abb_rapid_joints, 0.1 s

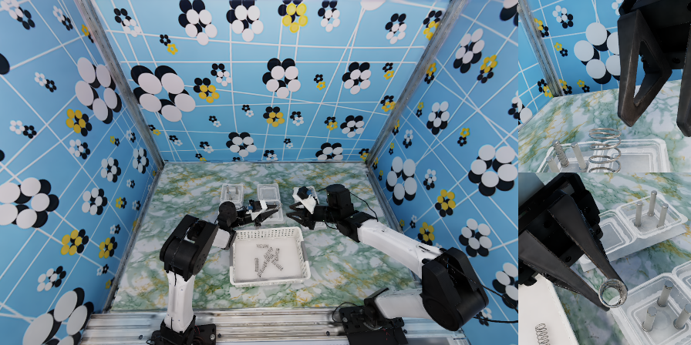R joints 20 80 46 0 -37 -18, 329 -84 187, 42 79 -44, 87 -50 -6, 34. L joints -27 119 51 75 53 11, 357 -25 168, 17 -98 6, -95 -18 -27, 15. Camera -74 84 878, 66 -7 -75, -10 -99 1
T_ROB_R: MoveAbsJ [19.6,79.5,45.8,0.2,-37.3,-18.4], vmax, fine, tool0;
T_ROB_R: g_MoveTo 34.0;
T_ROB_L: MoveAbsJ [-26.8,119.4,50.7,75.4,53.3,10.7], vmax, fine, tool0;
T_ROB_L: g_MoveTo 15.3;

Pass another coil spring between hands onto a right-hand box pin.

T_ROB_R: MoveAbsJ [22.1,82.3,48.8,1.0,-34.4,-16.5], vmax, fine, tool0;
T_ROB_R: g_MoveTo 34.9;
T_ROB_L: MoveAbsJ [-26.8,119.4,50.7,75.2,53.3,10.7], vmax, fine, tool0;
T_ROB_L: g_MoveTo 0.0;
